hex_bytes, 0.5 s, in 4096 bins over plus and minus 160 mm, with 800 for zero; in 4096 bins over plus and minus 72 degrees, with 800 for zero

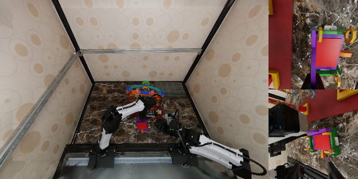R 177 753 279, -64 55 53, 59 80 -11, 43. L 74 795 351, 2 100 1, 0 1 -100, 5. Camera 897, 0 76 65, 100 0 0

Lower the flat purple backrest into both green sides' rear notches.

8008008008008008008728017EE89C7FE803803FFF
